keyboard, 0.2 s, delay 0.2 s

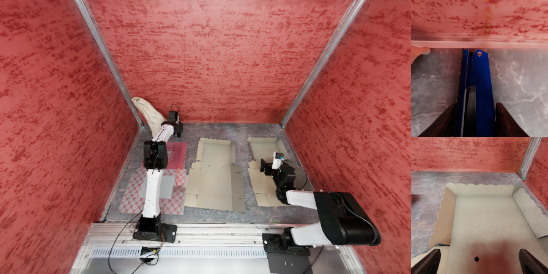R 394 716 403, 10 35 93, 100 -5 -8, 88. L -207 769 715, -1 77 64, 100 0 2, 44. Camera 800, 1 77 63, 100 -1 0

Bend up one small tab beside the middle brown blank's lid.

R> x40 L> a1 r4 s1 z30
